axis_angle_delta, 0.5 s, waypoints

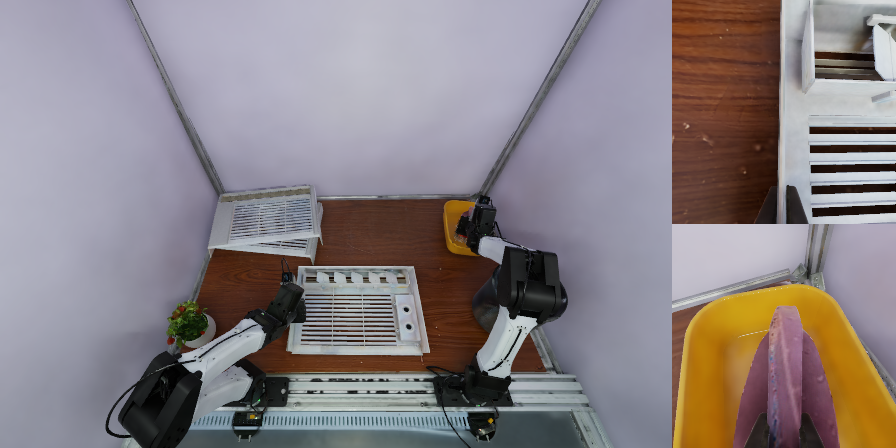R 527 -432 102, 76 -31 -57, -37 -93 0, 18. L 239 204 40, 58 -9 -81, -2 -99 10, 5. Camera -112 53 891, 63 2 -78, 0 -100 -2

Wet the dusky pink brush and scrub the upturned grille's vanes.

right position: 1.2 0.6 -2.5; rotation: 0.09 -0.72 0.69 4.0; gripper: 0.0
left gripper: 0.0
